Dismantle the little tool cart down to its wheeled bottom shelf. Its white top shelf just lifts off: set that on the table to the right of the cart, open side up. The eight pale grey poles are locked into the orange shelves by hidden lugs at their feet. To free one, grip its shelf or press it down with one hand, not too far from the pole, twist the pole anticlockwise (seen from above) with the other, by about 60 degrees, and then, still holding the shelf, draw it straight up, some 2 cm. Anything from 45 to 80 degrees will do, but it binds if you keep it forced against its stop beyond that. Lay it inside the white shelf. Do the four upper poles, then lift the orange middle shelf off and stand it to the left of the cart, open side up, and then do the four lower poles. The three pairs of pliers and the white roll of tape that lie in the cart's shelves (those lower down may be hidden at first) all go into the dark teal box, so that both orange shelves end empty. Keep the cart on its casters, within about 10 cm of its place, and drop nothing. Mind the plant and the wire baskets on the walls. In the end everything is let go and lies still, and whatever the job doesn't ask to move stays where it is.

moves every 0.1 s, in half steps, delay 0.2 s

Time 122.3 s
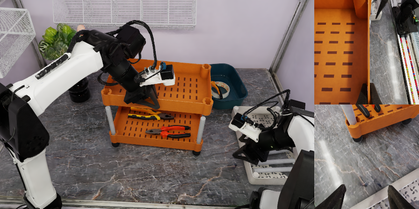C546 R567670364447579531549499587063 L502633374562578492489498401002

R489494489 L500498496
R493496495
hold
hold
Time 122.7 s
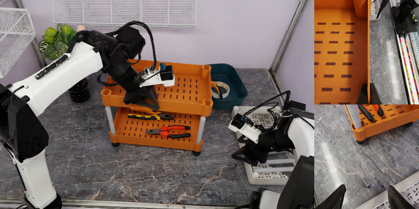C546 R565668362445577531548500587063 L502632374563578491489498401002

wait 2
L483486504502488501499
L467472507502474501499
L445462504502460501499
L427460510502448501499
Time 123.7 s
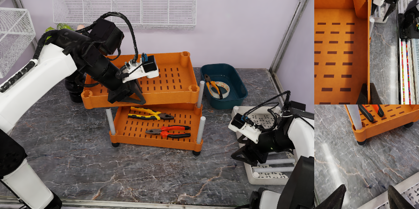C546 R565668362445577531549501587063 L488622371565575509515500401002

L387498503498432506499
L382504499498434506499
L382514495499434504499
L382522495499436504499
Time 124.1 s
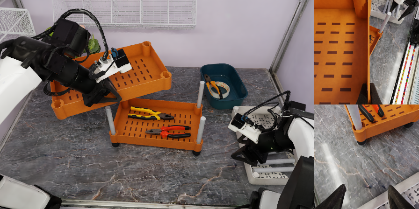C546 R565668362445577531549501587063 L469618367559574532547501412002

L383532498501434503499
L385536505503434503499
L391556516501432503499
L396568526503430503499
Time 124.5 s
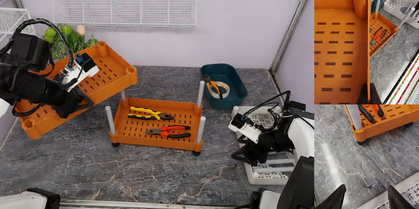C546 R565668362445577531549500587063 L451622362548572550572501431002

L417592543504430501499
L434604554504432501499
L459616572504436500499
L477618588504438500499
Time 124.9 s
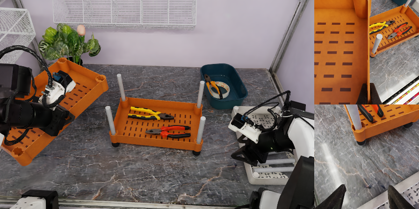C546 R565668362445577531549500587063 L441637362533573559588499452002

L493610596508444501499
L498602598513444501499
L500586594516446502499
L499576590519448501499
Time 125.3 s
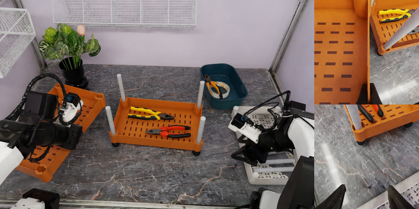C546 R565668362445577531549500587063 L444663368522578558595495469002

L495566580518452503499
L491562572518456505499
L485558554515466506499
L481556538512478507499
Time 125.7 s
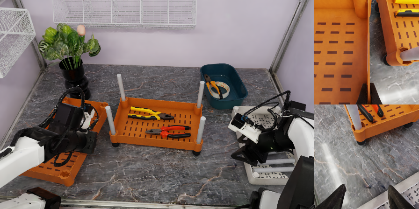C546 R565668362445577531549500587063 L448677374516579560598495481002

L475548527510482508499
L473544520508484512499
L473536515504484512499
L470532510501486513499
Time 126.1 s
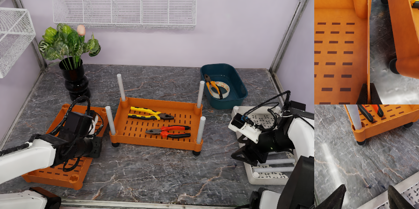C546 R565668362445577531549500587063 L448686376515578561598494483002

L469524507501486515499
L471522504499486514499
L470522501497486514540
L470522501497486514540
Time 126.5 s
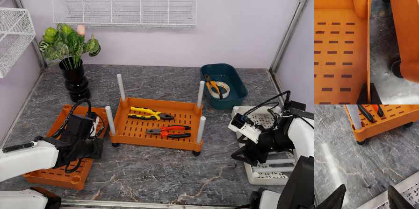C546 R565668362445577531549500587063 L448687377515577562598494484002

L471524497494486515530
L469528492492486514506
L472528489490488513500
L478520489495490509500
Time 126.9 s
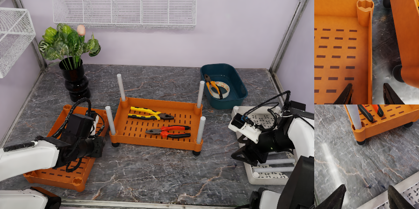C546 R565668362445577531549500587063 L447687378512576564599497486045

L485516490493494506500
L491512490495496502500
L497508492
L500506494
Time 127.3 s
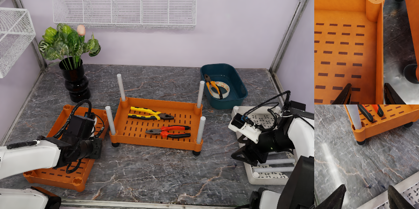C546 R565668362445577531549500587063 L445689378506577563599501489045

L500504496
hold
hold
hold
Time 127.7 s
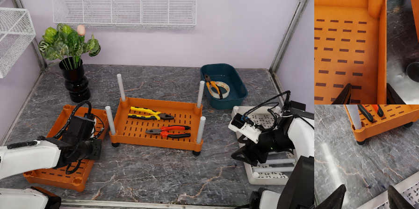C546 R565668362445577531549500587063 L444689377506578562599501490045

hold
R490480481490508494500 L505472491496504500500
R481460465480516486500 L506446485493506502500
R460428470487522484500 L504410478500506500500
R449408482497530486500 L500388477508506495500
R450422496505542491500 L506378457516504491460
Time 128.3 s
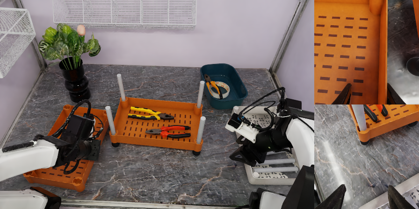C546 R561664360450581529549500587063 L444684376505579561599501489045

R460444508510552495500 L510376446521502489460
R476458523520566497500 L551382457524506488476
R484456541534572500500 L580388477527508487500
R489462551540576503500 L622412496521518491500
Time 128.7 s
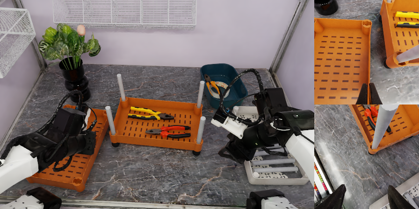C546 R550654355457582537556493582063 L449663369516568572598495483000

R495470558543580504500 L647430508517524496500
R496470561548582510500 L669454518511532498500
R497462559556580515500 L685464527510540495500
R495454558563580525500 L675478536507538494500
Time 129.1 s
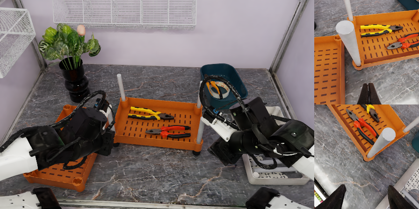C546 R544652357469576557572479566063 L472656366528566569593498464000

R492450555569578531500 L665482540505536493500
R489450551573572539500 L649484543505532491500
R488450547574566548500 L639492539505530493500
R493448540571556555500 L617500535505524493500
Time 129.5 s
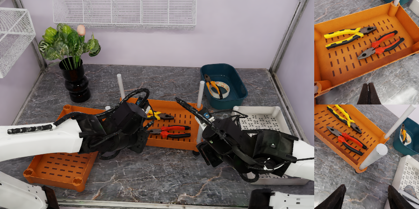C546 R539651361485557580586468540063 L495661372536571561586501449000

R497448535569548561500 L604504532505520493500
R504448529558538565500 L569514522505512493500
R509450527547532566500 L539524515504506495500
R502456522533520558500 L521518506504504495500
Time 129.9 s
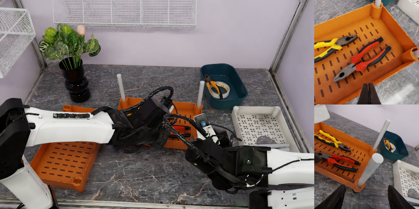C546 R537652365493531595596476515063 L509667376539572557582501443000

R495466519524510548500 L514518503503504499500
R495472530517506533500 L510512502
R499476542514504520500 L512504502
R499476547509504514500 L510500502
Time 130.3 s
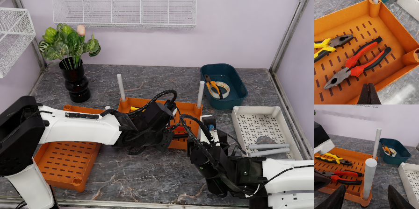C546 R536651367492519598599494509063 L509671377539573557582501443000

R498478544508502512500 L510498502
R500482532507502509500 L512504502503504497500
R506486524506504507500 L514508503504504495500
R508488514506504507500 L510516502
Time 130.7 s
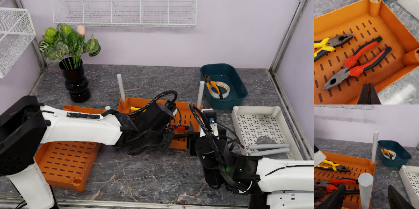C546 R537650374495518598600496506063 L510671377539572557582501442000

R507488509506504507500 L506520500503504499500
R506488507506504507500 L505518498499504502500
R506490507504504506500 L500522494498504506500
R507490505504504506500 L498522493497504507500
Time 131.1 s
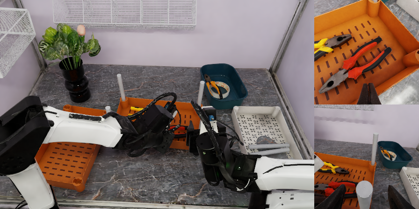C546 R537650375495517598600496506063 L511672377541570558582500442000

R507490505504504506500 L497520492497504507500
R507490505504504506500 L497522492495504507500
R506492502502504505500 L497520492495504507500
R504494501 L497520492495504507500
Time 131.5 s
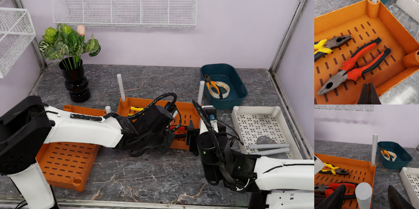C546 R537649376495516599600498505063 L511672377541570558582500442000

R503496499 L497520492495504507500
R503496499 L494520493497502507500
R503496499 L494520493497502507500
L492520493495502507500
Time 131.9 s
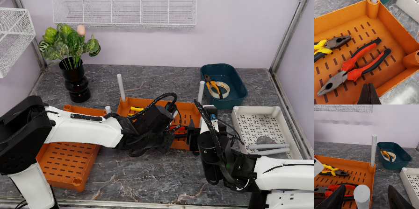C546 R537649376496516599600498505063 L511673378541570558581500442000

L493518491495502507500
L493518491495502507500
L493518491495502507500
L493518491495502507500
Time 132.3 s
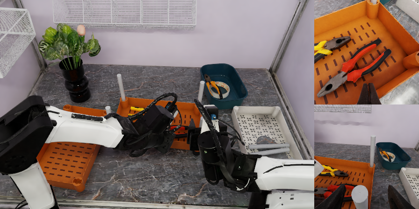C546 R538649376497515599600499504063 L511673378541570558581501442000

L493516491495500507500
L495514492496500505500
L494514493496500505500
L494514493496500505500
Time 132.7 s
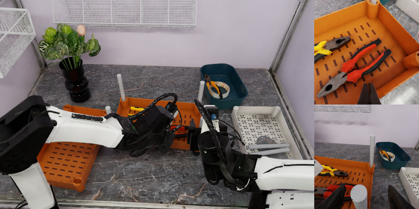C546 R538649376497516599600498503063 L511673378542570559581501442000

R499496502 L494514493496500505500
R497496501 L494514493496500505500
L494514493496500505500
L494514493496500505500
L494514493496500505500
L494514493496500505500
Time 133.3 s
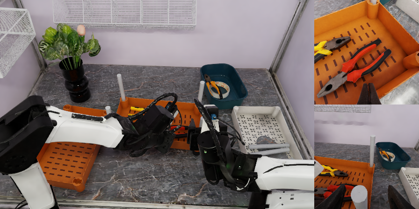C546 R538649376497516599600499503063 L511673378542570559581501442000

L495514492496500505500
R500500496500500500477 L491518490495500507500
R500500489500500500477 L489522489495500509500
R500500489500500500460 L489522489495500509500
R501500492501500498460 L489522489495500509500
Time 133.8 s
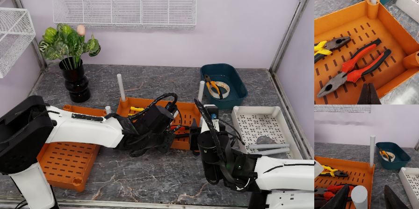C546 R538649376497516599600499503041 L511673378542570559581501442000

R502502494501500498473 L489522489493500508500
R503502497501502498486 L489522489493500508500
R503502497501502498486 L489522489495500509500
R503502497501502498486 L489522489495500509500
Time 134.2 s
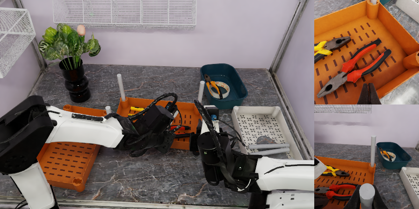C546 R537648375496516599600500504014 L511673378542570559581501442000

R485508490498470493490 L489520489493500508500
R467512485494438487490 L489520489495500509500
R457514477495412490490 L489520489495500509500
R449516472495398490490 L489520489495500507500
R445508466500392489490 L488518491495500507500
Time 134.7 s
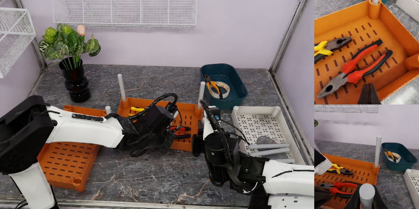C546 R537648374479517596598500522014 L511673378541570558581501442000

R440500462504388491490 L488518491495500507500
R449488461509390493490 L488518491495500507500
R458474460517392496490 L488518491495500507500
R468480466514400497490 L488518491495500507500
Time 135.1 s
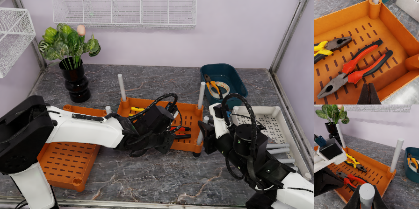C546 R536648374443518580582501557014 L511673378541570558581501441000

R479484472512408496490 L490518492495500507500
R488492482507430498490 L467556474483502521500
R496502494504450500490 L444592457474504535500
R497502492507470498490 L424618441466504545500
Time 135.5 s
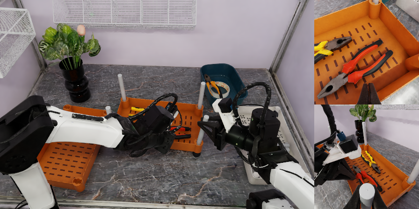C546 R535648374416520551553505585014 L511673378541570558581501441000

R497502492507482498490 L404642426457506556500
R498492493511490498490 L394650418453506561500
R500482496511492498490 L385656410449506564500
R500468496513494499490 L385650410451506565500
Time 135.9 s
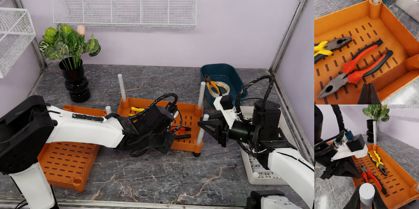C546 R535648374413520545546505588014 L511673378541570558581501442000

R499452497517494500490 L385650410452506563500
R499438497523494500490 L384650412452506563500
R497426497529492503490 L385650410452506563500
R497416497535490503490 L385650410452506563500
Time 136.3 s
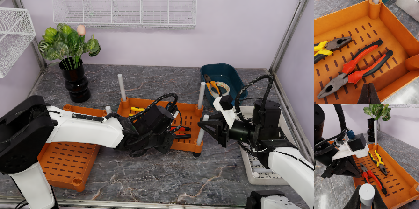C546 R535648374413521544546504589014 L511673378541570558581501442000

R495408496539488504490 L385650410452506563500
R494408498539488504490 L384650412452506563500
R494408498540488507490 L385650410452506563500
R494408498540488507490 L385650410452506563500
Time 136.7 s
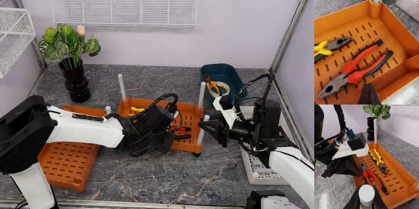C546 R535649373413523544546505588014 L511673378541570558581501441000

R494408498540488507490 L385650410452506563500
R494408498540488507490 L441574453474502533500
R494408498540488507490 L495498496497500501500
R494412498540488507490 L493502495
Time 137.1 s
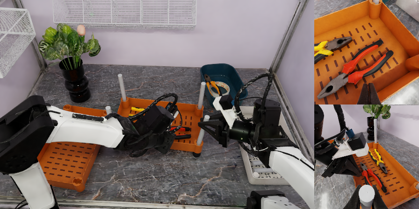C546 R535647373413522544546504589014 L511673378541570558581501442000

R494426500536490506490 L488516491495500507500
R496454500527494502490 L488518491495500507500
R498526499 L488518491495500507500
R500568504473502498490 L488518491495500507500
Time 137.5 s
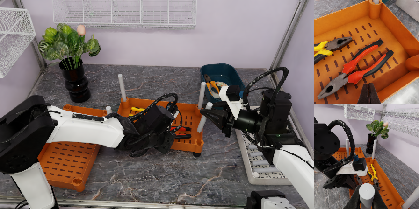C546 R534627373410505543541479589014 L511673378541570558581501442000

R500570504471504497490 L488518491495500507500
R501554503477504498490 L488518491495500507500
R502532501484504498490 L488518491495500507500
R504512501494504500490 L488518491495500507500
